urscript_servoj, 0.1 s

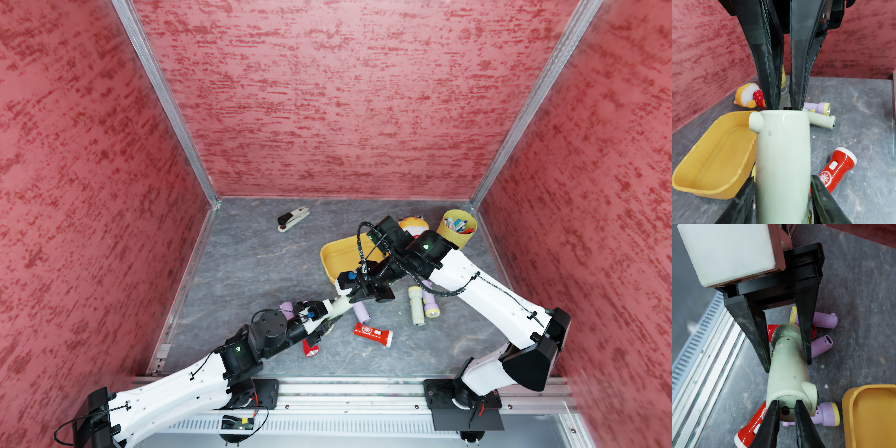R joints 45 89 90 -68 -35 -59, 173 6 257, -17 63 -76, 94 34 7, 9. L joints -57 37 17 8 1 11, 159 52 209, 52 -83 -20, -85 -49 -20, 36. Camera -114 61 901, 63 -2 -78, 0 -100 2
servoj([0.7779, 1.5460, 1.5746, -1.1885, -0.6146, -1.0330]) # right
rq_move(230) # right
servoj([-0.9909, 0.6389, 0.3042, 0.1469, 0.0124, 0.1926]) # left
rq_move(153) # left

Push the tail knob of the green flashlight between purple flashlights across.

servoj([0.7396, 1.5873, 1.6232, -1.0430, -0.5373, -1.0260]) # right
rq_move(235) # right
servoj([-1.0273, 0.6360, 0.3035, 0.1252, 0.1278, 0.2183]) # left
rq_move(255) # left
